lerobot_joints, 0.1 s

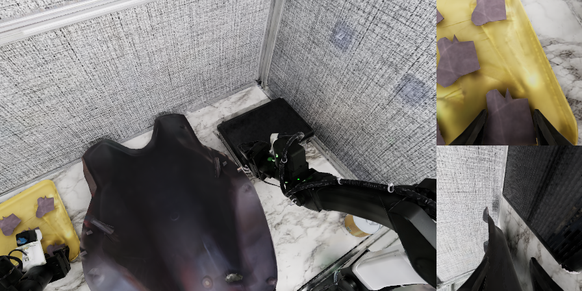R joints 4 92 37 28 -10 84, 429 -255 124, 87 20 -45, -43 -15 -89, 47. L joints 11 117 60 7 13 15, 475 354 16, 66 -12 -74, -17 -99 0, 52. Camera 152 -2 752, 46 -27 -85, -51 -86 -1
{"right_j1.pos": 3.8, "right_j2.pos": 91.5, "right_j3.pos": 36.9, "right_j4.pos": 27.6, "right_j5.pos": -10.0, "right_j6.pos": 83.8, "right_grip.pos": 52, "left_j1.pos": 11.4, "left_j2.pos": 117.0, "left_j3.pos": 60.3, "left_j4.pos": 7.4, "left_j5.pos": 13.4, "left_j6.pos": 15.2, "left_grip.pos": 57}

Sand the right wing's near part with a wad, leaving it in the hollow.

{"right_j1.pos": 1.7, "right_j2.pos": 96.2, "right_j3.pos": 46.9, "right_j4.pos": 13.0, "right_j5.pos": -19.2, "right_j6.pos": 75.7, "right_grip.pos": 51, "left_j1.pos": 9.8, "left_j2.pos": 110.8, "left_j3.pos": 62.9, "left_j4.pos": -2.2, "left_j5.pos": 10.5, "left_j6.pos": 12.7, "left_grip.pos": 12}
